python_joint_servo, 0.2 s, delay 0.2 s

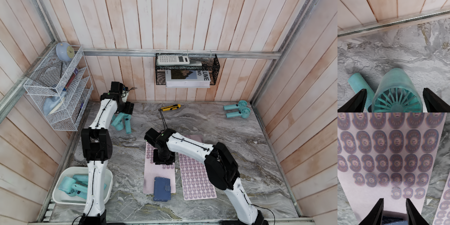R joints 51 132 108 -64 1 49, 294 43 36, 3 2 -100, 0 -100 -2, 37. L joints -2 146 139 -53 2 9, 610 277 91, 50 -4 -87, -19 -98 -6, 81. Camera -93 48 896, 64 -3 -76, -2 -100 3
right.servo_j([0.882, 2.307, 1.891, -1.114, 0.013, 0.862])
right.gripper.move(0.037)
left.servo_j([-0.035, 2.547, 2.430, -0.933, 0.033, 0.156])
left.gripper.move(0.081)

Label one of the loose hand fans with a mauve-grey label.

right.servo_j([0.886, 2.337, 1.878, -1.106, 0.016, 0.863])
right.gripper.move(0.036)
left.servo_j([-0.038, 2.576, 2.452, -0.934, 0.031, 0.151])
left.gripper.move(0.080)
